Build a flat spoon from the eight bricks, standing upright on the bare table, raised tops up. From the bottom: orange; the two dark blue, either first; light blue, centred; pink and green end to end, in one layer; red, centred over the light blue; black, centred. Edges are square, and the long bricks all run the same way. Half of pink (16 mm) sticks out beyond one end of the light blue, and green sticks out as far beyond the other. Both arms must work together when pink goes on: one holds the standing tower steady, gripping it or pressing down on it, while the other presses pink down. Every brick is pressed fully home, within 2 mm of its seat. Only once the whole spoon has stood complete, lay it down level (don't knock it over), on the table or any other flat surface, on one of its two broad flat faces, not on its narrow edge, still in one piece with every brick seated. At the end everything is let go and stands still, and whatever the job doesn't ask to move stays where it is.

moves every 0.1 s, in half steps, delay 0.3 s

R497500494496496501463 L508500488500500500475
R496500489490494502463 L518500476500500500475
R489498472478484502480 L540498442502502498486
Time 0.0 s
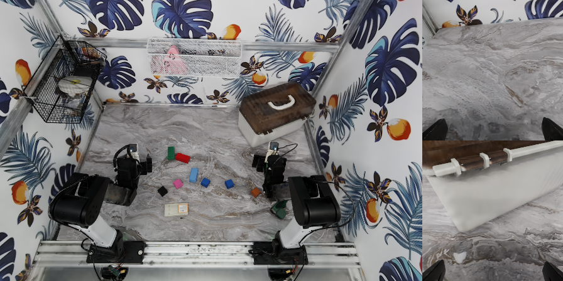C556 R571723384512542590599499487093 L424723381489539591599511507093

R484492458468478502500 L556492415505500495500
R477492441453468500500 L567488390507498493500
R469504430441460499500 L571488379507494493500
R466520415430456496500 L566492372505490493500
R463534399422454494500 L558498370503484493500
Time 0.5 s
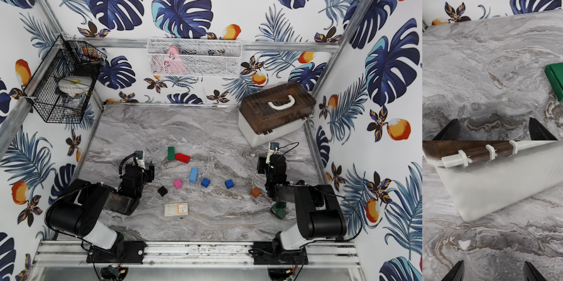C556 R570721381506550586600500494056 L434723371495540592599511500069

R463538389419452488500 L540506375501478496500
R465532384420452486500 L524514384500474500500
R467524384424452483500 L506508409503470504500
R468518382425452481500 L497498429507470503500
R466520382425452477500 L480498455509472504500
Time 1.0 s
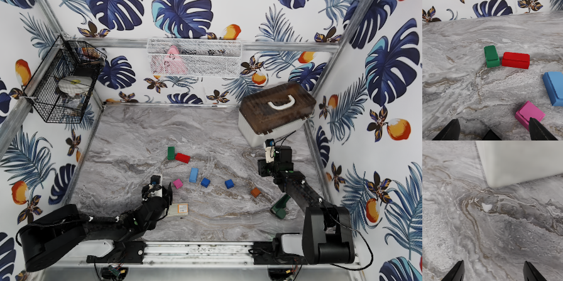C556 R565719370490577563598498518056 L458721344509537592599503489069

R468520380426452473500 L466498472509476506500
R477518386431456470500 L461494489509482506500
R487516393439460468500 L467490498509486506500
R498518409450468471500 L476486502509490504500
R502522424459474475500 L484486503509494506500
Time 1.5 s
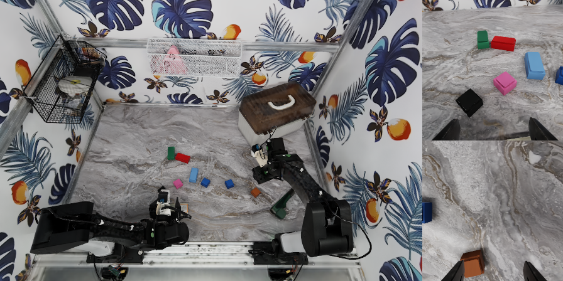C556 R558720355487596525589500545056 L464723331503539592600502496069

R508522446472484481500 L488486502509496506500
R510520464481490485500 L488486502509496506500
R509512474488494490500 L491488504507498505500
R508510476488494492500 L494492503505498503500
R508508476491496494500 L496496501
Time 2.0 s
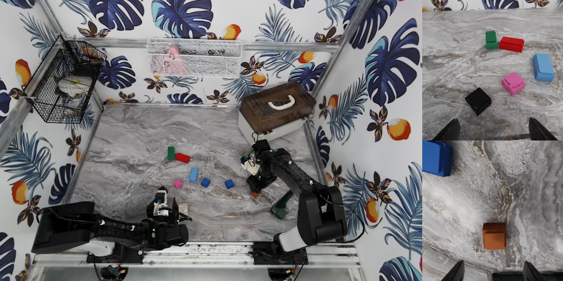C556 R555724345497600502580501559056 L461722331499537593600502501069

R506508477491496494500
R506508477491496494500
R506506477491496496500
R506506479491496496500
R505504483491498498500
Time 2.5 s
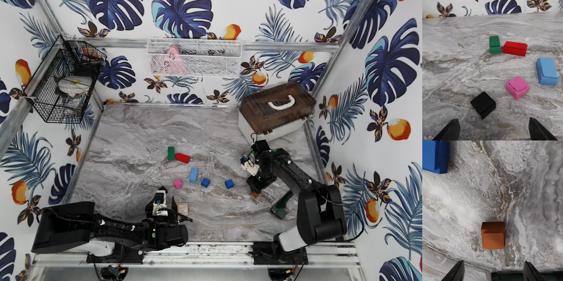C556 R556725345499600501580500560056 L460721331497534594600504502069

R504502489493498497500
R501502494
hold
hold
hold
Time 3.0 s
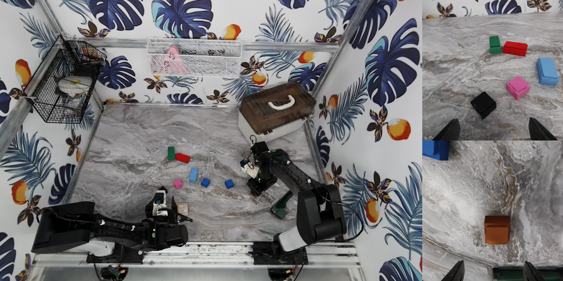C556 R556725342501600497579501561056 L460721331497534594600504502069

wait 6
R498498502
R499514508
R500532512
R501558514
R502578512502498502500
R504570509
R502552512507500503500
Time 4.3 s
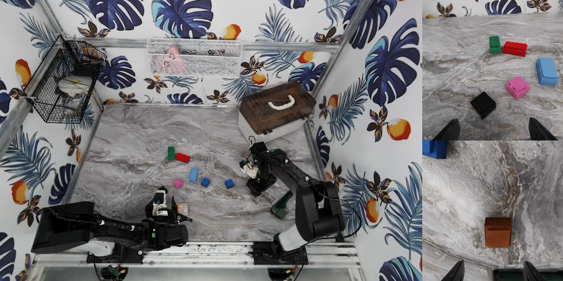C556 R556728342502600495579501562056 L460721331497534594600504502069

R499526516509500502500
R500514512509502502500
R501508508504502501493
R504506501502502502493
R506506499500502500493
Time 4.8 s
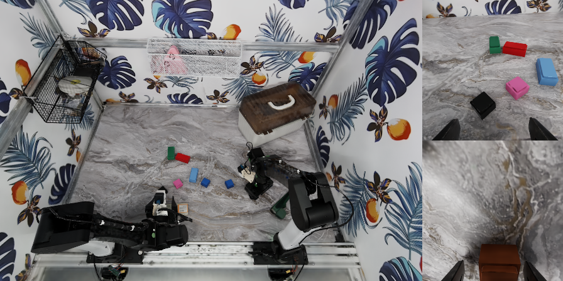C556 R556738343502600495578502563056 L460721331497534594600504502069

R506506497
R504506497500502500476
R504504497500502500478
R502502500500502500488
R502502500500502500495
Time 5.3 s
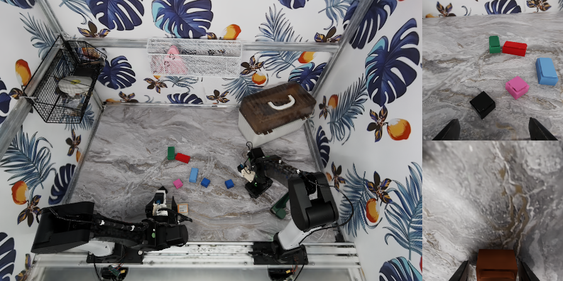C556 R556739344501600497578501563042 L460721331497534594600503502069

R502490500500502500495
R502476500500502500495
R502448500500502500505
R502418500
R486404503504504501500
R473408495502510502500
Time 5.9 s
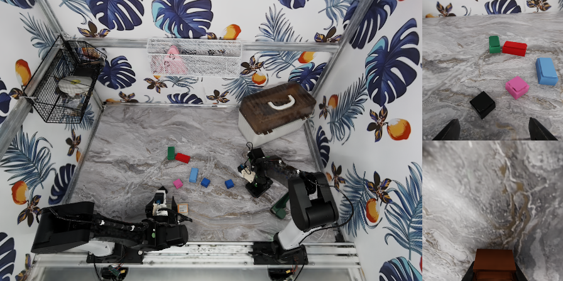C556 R556738343502600496578501563030 L460721331497534594600503502069

R441436476498522500500
R408456464496534499500
R383474458496546499500
R373484462498558500500
R370498465498566500500
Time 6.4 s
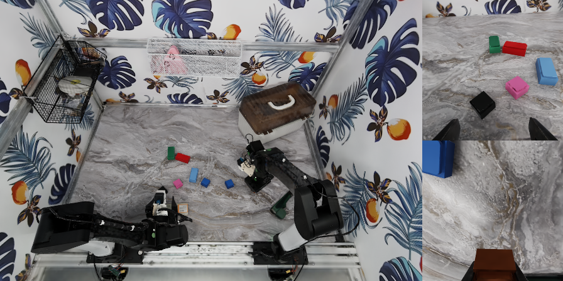C556 R551726343501600498580500560030 L460721331497534594600503502069

R368504465498570500500
R364508468500570502500
R361508473503570504500
R372518477503566506500
R385528480503560506500
